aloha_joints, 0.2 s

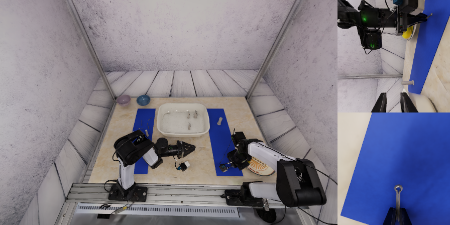R joints 6 75 33 -48 0 -111, 171 -286 15, 0 -1 -100, 88 47 0, 3. L joints -43 109 24 82 36 91, 216 -42 125, 16 -99 -4, -1 4 -100, 16. Camera -157 50 862, 65 6 -76, 4 -100 -4
[-0.758, 1.899, 0.426, 1.426, 0.632, 1.582, 0.18, 0.111, 1.306, 0.570, -0.841, 0.003, -1.939, 0.04]

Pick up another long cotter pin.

[-0.758, 1.899, 0.426, 1.426, 0.632, 1.582, 0.16, 0.121, 1.245, 0.673, -1.015, 0.001, -1.920, 0.01]
